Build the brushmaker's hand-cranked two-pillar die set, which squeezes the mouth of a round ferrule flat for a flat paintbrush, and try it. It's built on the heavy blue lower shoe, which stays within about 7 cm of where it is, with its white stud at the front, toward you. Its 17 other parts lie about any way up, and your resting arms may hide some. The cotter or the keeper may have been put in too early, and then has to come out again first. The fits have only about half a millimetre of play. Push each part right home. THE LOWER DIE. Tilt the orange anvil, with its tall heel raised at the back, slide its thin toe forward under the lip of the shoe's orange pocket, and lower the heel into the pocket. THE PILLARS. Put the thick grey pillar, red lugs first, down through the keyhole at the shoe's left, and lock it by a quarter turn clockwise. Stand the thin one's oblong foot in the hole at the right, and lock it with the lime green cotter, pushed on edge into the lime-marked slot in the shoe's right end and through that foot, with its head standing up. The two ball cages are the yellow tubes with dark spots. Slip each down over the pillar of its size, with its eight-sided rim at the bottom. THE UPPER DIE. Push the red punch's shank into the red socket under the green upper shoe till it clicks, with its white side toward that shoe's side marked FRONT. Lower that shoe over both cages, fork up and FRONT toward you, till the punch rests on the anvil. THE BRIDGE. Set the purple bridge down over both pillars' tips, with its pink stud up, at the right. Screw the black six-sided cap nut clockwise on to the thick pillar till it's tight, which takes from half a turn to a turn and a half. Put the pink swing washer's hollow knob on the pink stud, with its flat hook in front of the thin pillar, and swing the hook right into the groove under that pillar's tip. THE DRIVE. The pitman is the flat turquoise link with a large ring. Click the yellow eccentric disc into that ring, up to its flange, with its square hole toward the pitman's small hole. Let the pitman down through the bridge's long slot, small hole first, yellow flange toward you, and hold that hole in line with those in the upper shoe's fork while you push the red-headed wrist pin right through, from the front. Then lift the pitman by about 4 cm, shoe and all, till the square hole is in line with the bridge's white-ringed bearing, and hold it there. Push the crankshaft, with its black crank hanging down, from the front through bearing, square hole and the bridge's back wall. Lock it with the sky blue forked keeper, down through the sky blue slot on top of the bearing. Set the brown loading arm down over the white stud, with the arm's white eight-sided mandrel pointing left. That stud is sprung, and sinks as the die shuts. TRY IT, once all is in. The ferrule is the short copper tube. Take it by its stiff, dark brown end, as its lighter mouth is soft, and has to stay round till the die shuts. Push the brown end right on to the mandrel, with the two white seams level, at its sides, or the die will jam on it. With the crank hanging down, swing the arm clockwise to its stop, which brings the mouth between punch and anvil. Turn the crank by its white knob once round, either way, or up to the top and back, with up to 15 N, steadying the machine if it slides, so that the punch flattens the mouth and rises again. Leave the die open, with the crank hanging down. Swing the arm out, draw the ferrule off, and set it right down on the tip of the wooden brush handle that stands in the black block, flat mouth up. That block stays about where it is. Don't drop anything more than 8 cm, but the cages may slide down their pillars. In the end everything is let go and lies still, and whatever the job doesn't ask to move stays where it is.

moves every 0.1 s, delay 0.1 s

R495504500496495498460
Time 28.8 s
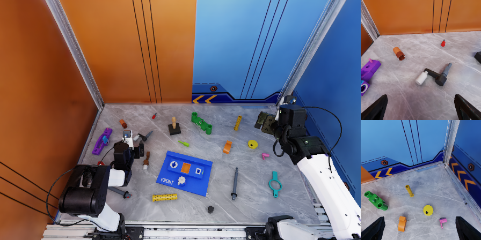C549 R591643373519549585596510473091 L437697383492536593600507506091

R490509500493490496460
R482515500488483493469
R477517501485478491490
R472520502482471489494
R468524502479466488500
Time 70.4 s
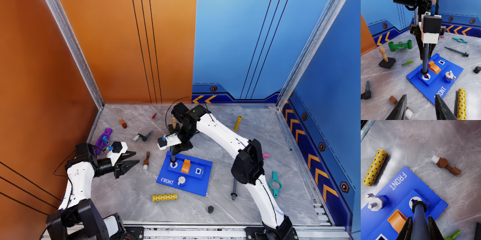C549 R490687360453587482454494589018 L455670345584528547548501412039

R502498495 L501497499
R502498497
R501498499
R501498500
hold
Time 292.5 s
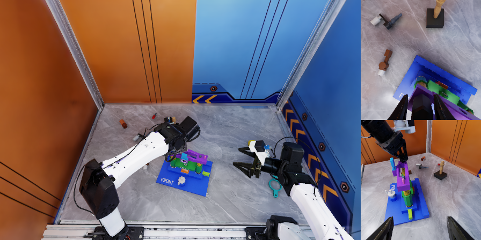C549 R556669345415525546547500588068 L490674361488587548597500525036

hold
hold
L501499499500501499463
L501500499500501499463
L501500499500501500479
L500500499500500500479
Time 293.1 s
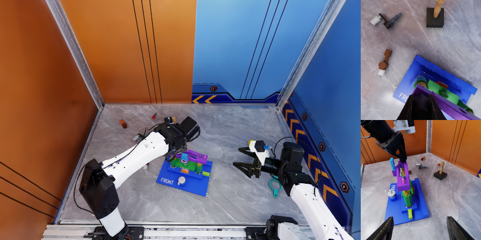C549 R556669345415525546547500588068 L490674361488587548597500525022

L500500499500500500479
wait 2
L501500500500501500490
L502499501500502500490
L505501501500509500490
L507503502500515500490
L508503501501525500490
L508502501500532499490
L509502500500538499490
L510502500500541499490
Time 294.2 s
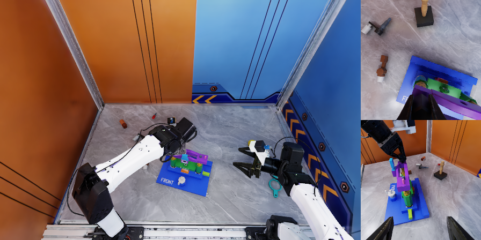C549 R556669345415525546547500588068 L491674360498586550600500504022

L510502499500543500490
L509503498500544500490
L508503497500544500490
L507503496501544500490
L506503495501544500490
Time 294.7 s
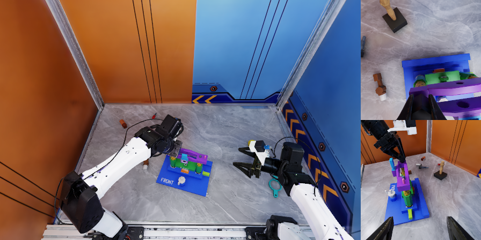C549 R556669345415525546547500588068 L492675360521587545591500458022

L505503494501543500490
L504503493501543500490
L503504492501543500490
L502504492500543500490
L500504492499542501490
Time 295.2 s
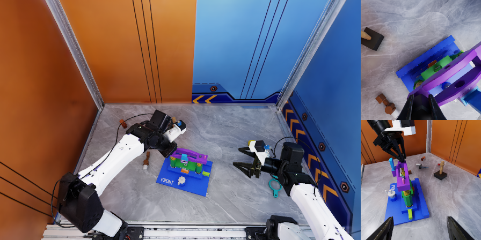C549 R556669345415525546547500588068 L492674359540586532561501421022

L499505492498542501490
L498504490498542501490
L497504490498541500490
L496504490498541500490
L496503492498538499490
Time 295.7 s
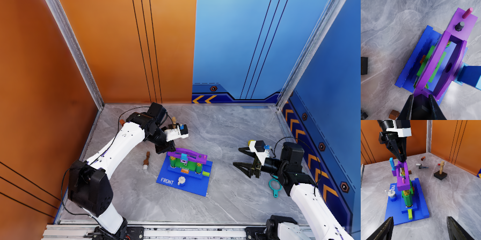C549 R556669345415525546547500588068 L492675359549587510518501402022

L496502493498536499490
L496502495498530499490
L496502497499525499490
L496502500499517499490
L497502503499512499490
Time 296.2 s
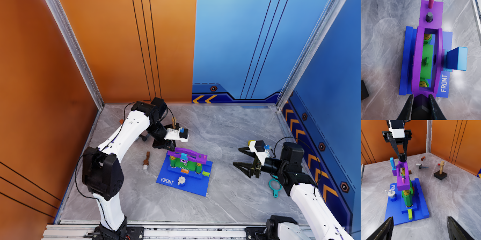C549 R556669345415525546547500588068 L492675358549587492482501402022

L497502503499507499490
L497502503499503498490
L497502502
L497502503
L497502503
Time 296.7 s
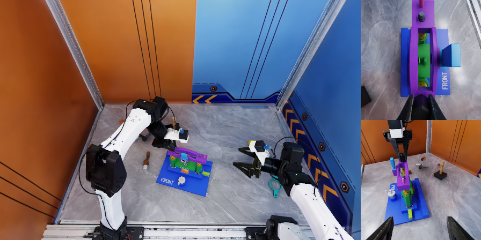C549 R556669345415525546547500588068 L492675358547587488473501404022

L497503503
L498503503
L498503503
L497503502
L498503502
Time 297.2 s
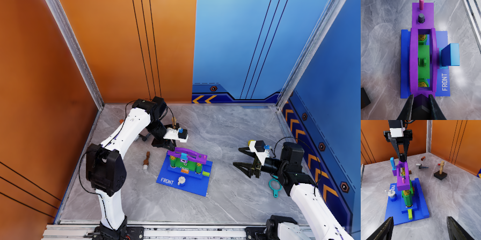C549 R556669345415525546547500588068 L492675358550586486472501404022

L498503502
L498502502
L498503502
L498502502
L498502502
L498502502
L498502502
L498502502
L499502502
L499502502
L499501501
L499501501
L499501501
L499501501
L499501501
L499501502500499501516
L499501504500498501516
L500500507500490501514
L509493505500484497500
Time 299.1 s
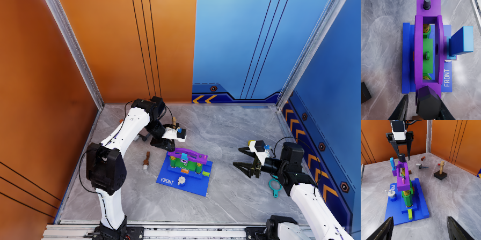C549 R556669345415525546547500588068 L490677361547588488475500403036

L512491505500472496500
L511490508502461496500
L509490510503448495500
L508489512503437495500
L506489511504430494500
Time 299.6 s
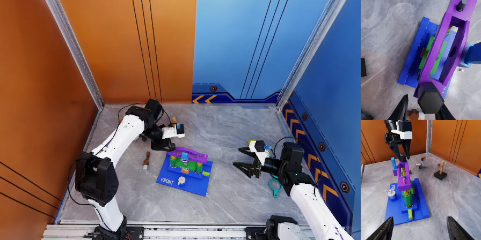C549 R556669345415525546547500588068 L488677361546588507518498402036

L506490511504426494500
L505490509505425493500
L504491508506424493500
L505492508507429493500
L505492507508434493500
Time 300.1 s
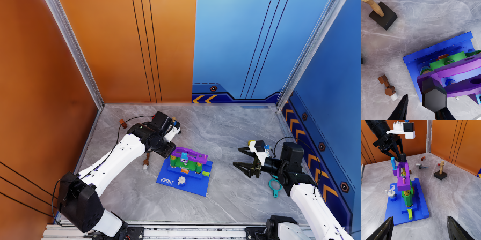C549 R556669345415525546547500588068 L486677358520591537585503447036

L507493508509443493500
L508493509508449494500
L510494511508458494500
L511494513509465494500
L514494516510474493500
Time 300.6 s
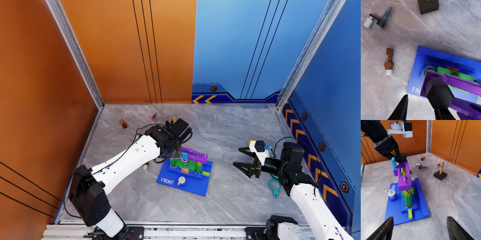C549 R556669345415525546547500588068 L486676355492590542600507504036

L516494518510481493500
L516494519511488493500
L516494520511492493500
L516494520511494493500
L515494521511496493500
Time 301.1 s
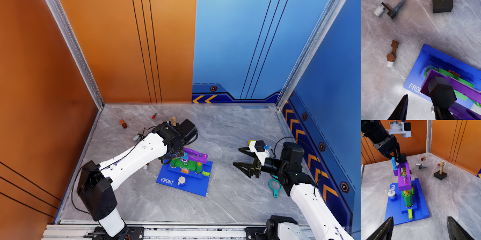C549 R556669345415525546547500588068 L487676354485591540598507520036

L515494521511496494500
L516494521511497494500
L515494521511497494500
L515494521511497494500
L516494521511497494464
L515494521511497494464
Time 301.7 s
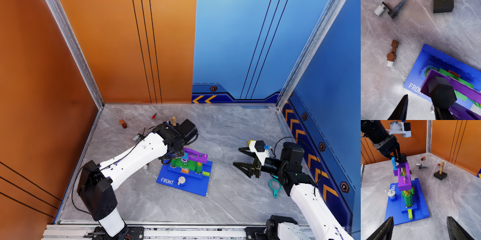C549 R556669345415525546547500588068 L487676355485591540598507520026

L512493519511497495484
L510492516509497495500
L509492516509497495500
L510492516509498495500
L510492516509498496500
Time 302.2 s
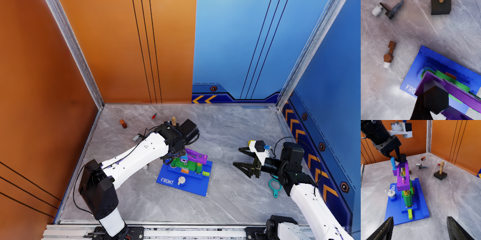C549 R556669345415525546547500588068 L488677356486590541597505522000

L510492516509498496500
L511492517510499495500
L512492517510500495500
L515493518510507495500
L517495519510513495500
L519495519509523494500
L521495518509531493500
L522495517508537492500
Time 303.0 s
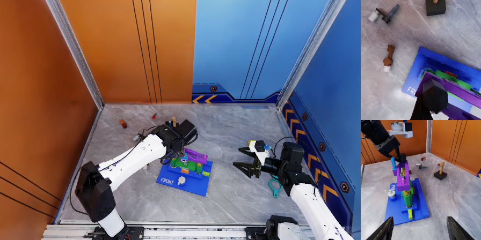C549 R556669345415525546547500588068 L488677356488590543599506514000

L523494515507541492500
L524495513506543493500
L525495511506545493500
L525496509506546493500
L525496506506547492500
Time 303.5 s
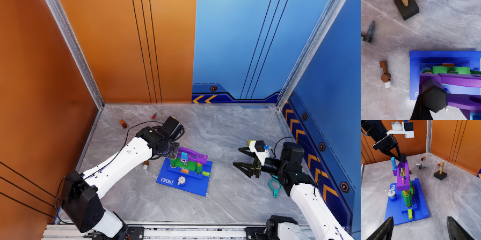C549 R556669345415525546547500588068 L487677358510590543595504470000

L527496502505548492500
L528496498504548492500
L528495493502549492500
L527492486501550492500
L525490483500551492500
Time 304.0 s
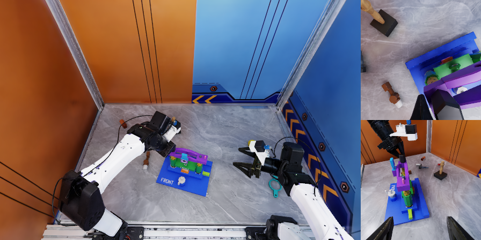C549 R556669345415525546547500588068 L486679362527589536573505432000

L525487481499551491500
L524486478498551491500
L523486476498550491500
L522486475497549491500
L521486474496548490500
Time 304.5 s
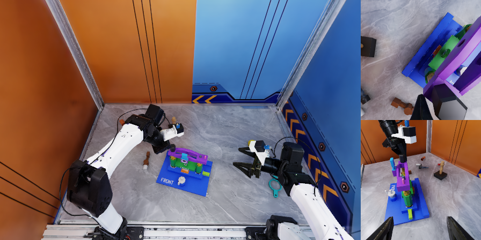C549 R556669345415525546547500588068 L486679363539590518533504406000

L520486474495546490500
L520486474495543490500
L520485476496537490500
L520484477496531489500
L520484479496523489500
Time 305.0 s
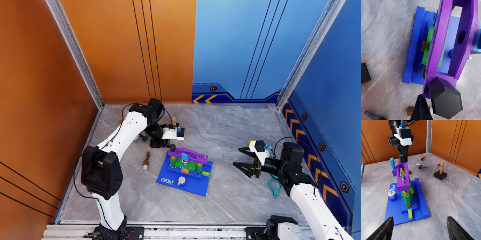C549 R556669345415525546547500588068 L486680364541591498490503401000

L521484482495517489500
L521484482495512489500
L521484482495509489500
L520484481495507489500
L520483482495506489500
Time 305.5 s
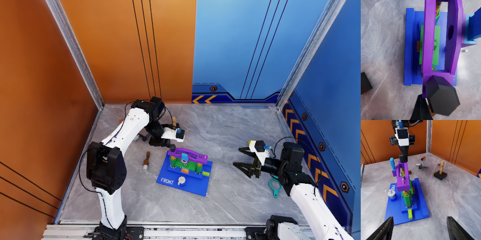C549 R556669345415525546547500588068 L487680364540591492477502403000

L521484482495505489500
L521484482495505489500
L519485484495504489500
L518486486496503490500
L517487488496503490500
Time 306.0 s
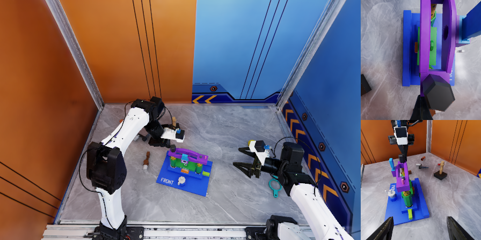C549 R556669345415525546547500588068 L487679363541591491475501403000

L517488488497502490500
L517488489497502491500
L517489489497502491500
L516489490497502491500
L517489492497501491537
L518489494498500490537
L518495497498493490525
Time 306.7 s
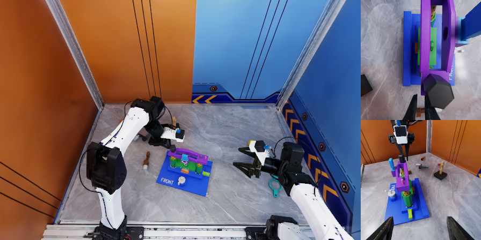C549 R556669345415525546547500588068 L487679363541591491475502403012

L514504501498485493500
L509505511500469494500
L499504522502455498500
L491503527503440501500
L488502530503429502500
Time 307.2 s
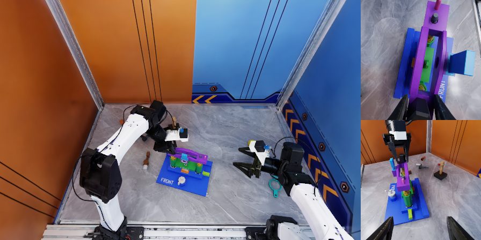C549 R556669345415525546547500588068 L493677357553585495497496400037

L484502530504421503500
L480503529503417503500
L476505525503414503500
L475507522503413503500
L475508518503419503500
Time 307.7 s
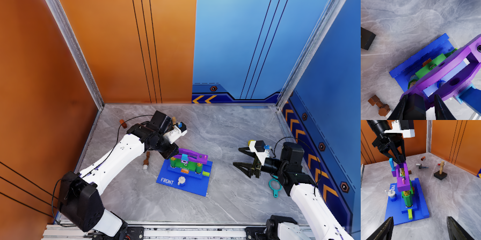C549 R556669345415525546547500588068 L493676357542586528563495422037

L475509514503424503500
L476508511502434503500
L479507511503441504500
L481507511503451504500
L482507510503458504500
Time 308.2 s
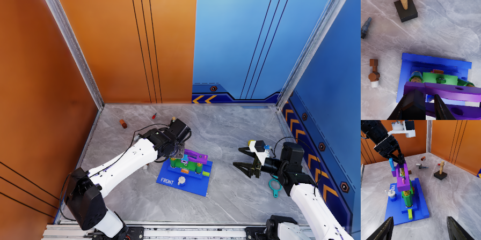C549 R556669345415525546547500588068 L493676357509588547599496487037

L484506512504468504500
L489506514504476504500
L491506515505483504500
L493506516506488503500
L495504517508491502500
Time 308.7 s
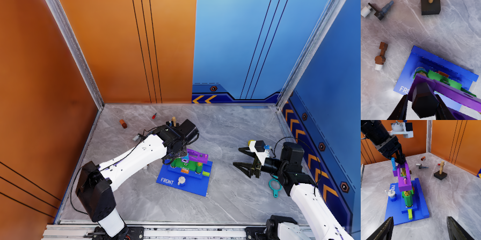C549 R556669345415525546547500588068 L491677356493590543598499517037

L495504519508492502500
L495504519508493502500
L495504519508493503500
L496503518508494503500
L497503517507495502500
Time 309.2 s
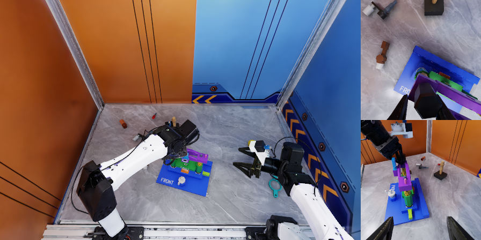C549 R556669345415525546547500588068 L491677356491590543598500521037

L498502516507496501500
L498502515507496501500
L498502515507496501463
L498502515507496501463
L498502515506496501466
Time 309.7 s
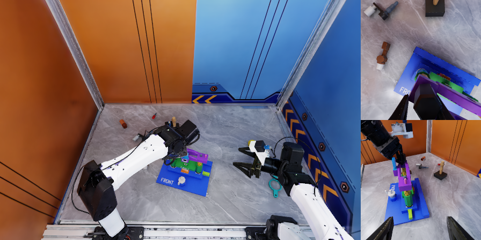C549 R556669345415525546547500588068 L491677357490589544598500521035

L498502515506496501466
L498502514506496501466
L498502514506497501490
L498502514506497501490
L499501515506498501490
L501501515507499501490
L504503516507505500490
L506505517507512500490
L507505517507522500490
L510504515506531500490
L512504514505539500490
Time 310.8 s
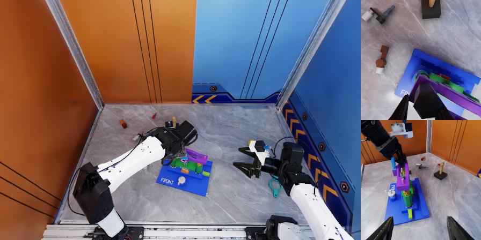C549 R556669345415525546547500588068 L490677357493588546599499516035

L500500500500500500490
L500500500500500500490
L498500502501497501490
L497501503
L497501503
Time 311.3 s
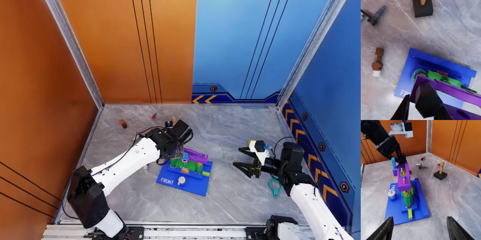C549 R556669345415525546547500588068 L490677357501589546600495507032

L499502511504504503490
L500503517507507505490
L501504521508509506490
L501504521509509506490
L503505519508513506490
L503506517507517505490
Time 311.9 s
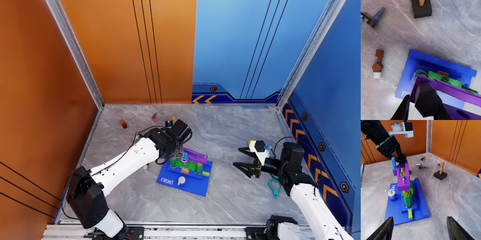C549 R556669345415525546547500588068 L490677357502589546600496504032

L504506517507522505490
L500500500500500500490
L500500500500500500490
L499499501
L498499502
